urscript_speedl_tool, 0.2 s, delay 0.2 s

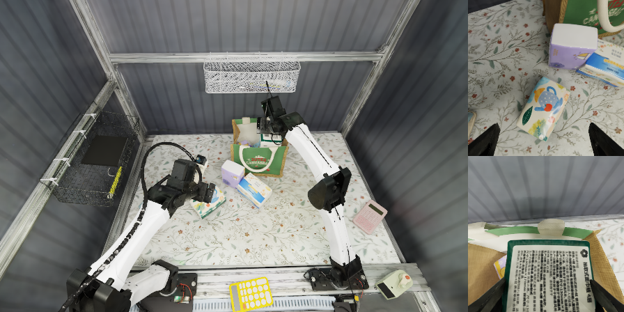R 156 632 685, 3 69 73, 100 1 -5, 79. L -128 679 413, 23 76 61, 93 1 -36, 90. Camera 881, -1 77 63, 100 1 0

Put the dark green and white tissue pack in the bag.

speedl(in_tool([-0.049, -0.004, 0.080, -0.11, -0.08, -0.10]), a=5) # right
rq_move(149) # right
speedl(in_tool([0.000, 0.000, 0.000, 0.00, 0.00, 0.00]), a=5) # left
rq_move(0) # left
